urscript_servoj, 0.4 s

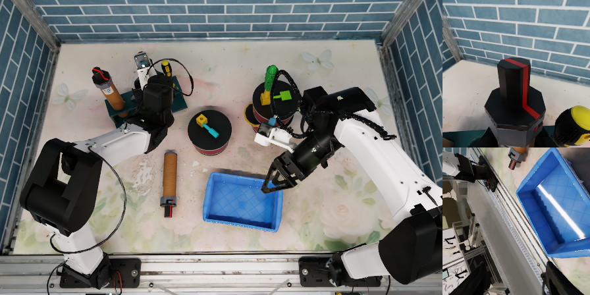R joints 18 93 78 -92 -46 -28, 182 -119 195, -41 63 -66, 45 -49 -75, 63. L joints -24 113 64 26 -41 -15, 513 195 139, 90 32 -29, 33 -94 1, 37. Camera 10 -12 845, 37 1 -93, 0 -100 -1
servoj([0.3117, 1.6174, 1.3695, -1.6080, -0.8030, -0.4939]) # right
rq_move(86) # right
servoj([-0.4180, 1.9680, 1.1196, 0.4595, -0.7231, -0.2705]) # left
rq_move(155) # left

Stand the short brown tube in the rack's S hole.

servoj([0.3108, 1.6154, 1.3688, -1.6406, -0.8027, -0.4948]) # right
rq_move(85) # right
servoj([-0.3982, 2.0170, 1.1431, 0.5053, -0.6892, -0.2470]) # left
rq_move(184) # left
